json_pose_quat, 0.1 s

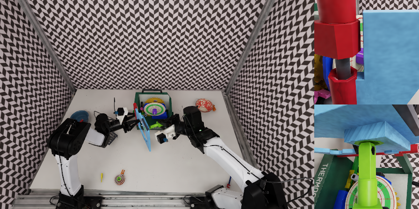R 305 -72 225, 47 77 -43, 46 21 86, 20. L 401 62 137, 41 -91 1, -91 -41 1, 42. Camera -109 -52 870, 64 0 -77, 0 -100 0
{"right": {"position": [0.305, -0.072, 0.225], "rotation": [0.067, 0.344, 0.774, 0.528], "gripper": 0.020}, "left": {"position": [0.401, 0.062, 0.137], "rotation": [0.387, 0.594, -0.379, 0.595], "gripper": 0.042}}

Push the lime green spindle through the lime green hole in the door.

{"right": {"position": [0.305, -0.069, 0.227], "rotation": [0.068, 0.345, 0.773, 0.528], "gripper": 0.000}, "left": {"rotation": [0.387, 0.593, -0.380, 0.595], "gripper": 0.000}}
